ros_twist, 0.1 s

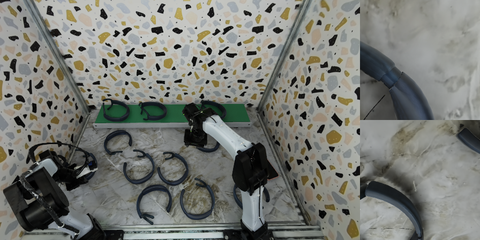R 361 -86 144, 13 14 -98, -8 -99 -15, 40. L 240 431 39, 28 -22 -94, -86 -50 -14, 20. Camera -144 -25 876, 68 0 -74, -1 -100 0

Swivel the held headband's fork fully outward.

right_twist: {linear: {x: -0.122, y: 0.213, z: 0.100}, angular: {x: 0.16, y: 0.14, z: 0.49}}
right_gripper: {position: 0.040}
left_twist: {linear: {x: -0.022, y: -0.153, z: 0.207}, angular: {x: 0.22, y: 0.15, z: -0.69}}
left_gripper: {position: 0.000}
